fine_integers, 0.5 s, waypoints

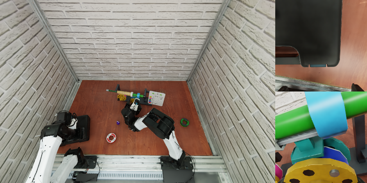R 399 -30 107, 97 -17 -16, -21 -93 -31, 76. L 127 325 129, 21 4 -98, 21 -98 0, 74. Camera -112 -58 881, 63 0 -78, 1 -100 0
39869,-3031,10740,-22551,5651,-19744,7589,12736,32483,12850,-30852,-3362,-3378,7376

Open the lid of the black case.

35735,-2310,10736,-22711,5614,-19813,6879,12737,32473,12850,-30855,-3351,-3378,9299
